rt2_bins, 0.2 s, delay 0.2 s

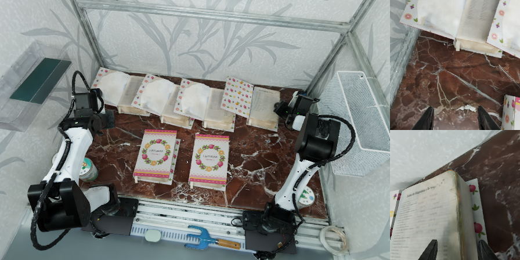R 537 -391 62, 81 13 -58, -20 -85 -48, 44. L 300 370 183, 64 14 -76, 22 -98 0, 45. Camera -183 -19 918, 54 3 -84, 9 -100 2

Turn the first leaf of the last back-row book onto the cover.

0 128 128 128 128 128 128 134 128 128 128 128 128 128 134
